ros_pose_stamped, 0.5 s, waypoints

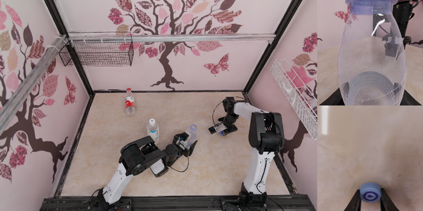R 384 -312 16, -1 0 -100, 95 33 -1, 30. L 307 -93 83, 71 -70 -6, -70 -71 -1, 67. Camera -137 74 874, 65 0 -76, -1 -100 -1
right_pose: {position: {x: 0.3841, y: -0.3125, z: 0.0156}, orientation: {x: -0.580, y: -0.814, z: 0.006, w: 0.005}}
right_gripper: {position: 0.0300}
left_pose: {position: {x: 0.3072, y: -0.0926, z: 0.0828}, orientation: {x: 0.673, y: -0.278, z: 0.635, w: 0.256}}
left_gripper: {position: 0.0670}

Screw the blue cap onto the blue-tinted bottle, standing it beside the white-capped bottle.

right_pose: {position: {x: 0.3825, y: -0.3104, z: 0.0377}, orientation: {x: -0.579, y: -0.815, z: 0.005, w: 0.003}}
right_gripper: {position: 0.0000}
left_pose: {position: {x: 0.3072, y: -0.0924, z: 0.0973}, orientation: {x: 0.670, y: -0.277, z: 0.639, w: 0.258}}
left_gripper: {position: 0.0265}
